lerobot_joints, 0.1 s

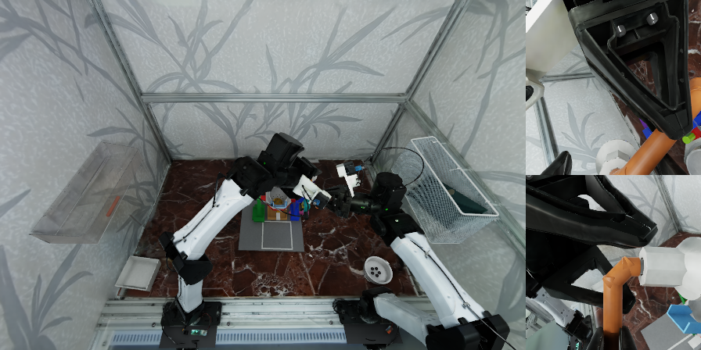R joints 11 60 56 -7 -64 21, 252 -105 358, 27 96 -8, 80 -27 -53, 12. L joints -49 107 133 -61 13 89, 286 -89 394, 35 -74 -57, -39 44 -81, 59. Camera -111 61 894, 64 -1 -77, -1 -100 0
{"right_j1.pos": 10.6, "right_j2.pos": 60.4, "right_j3.pos": 55.8, "right_j4.pos": -6.8, "right_j5.pos": -63.6, "right_j6.pos": 21.2, "right_grip.pos": 13, "left_j1.pos": -49.5, "left_j2.pos": 107.4, "left_j3.pos": 133.4, "left_j4.pos": -61.3, "left_j5.pos": 12.7, "left_j6.pos": 89.0, "left_grip.pos": 64}

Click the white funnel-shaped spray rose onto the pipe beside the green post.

{"right_j1.pos": 10.7, "right_j2.pos": 59.7, "right_j3.pos": 55.8, "right_j4.pos": -6.4, "right_j5.pos": -65.1, "right_j6.pos": 21.2, "right_grip.pos": 0, "left_j1.pos": -49.1, "left_j2.pos": 107.5, "left_j3.pos": 133.7, "left_j4.pos": -62.9, "left_j5.pos": 10.5, "left_j6.pos": 89.2, "left_grip.pos": 66}
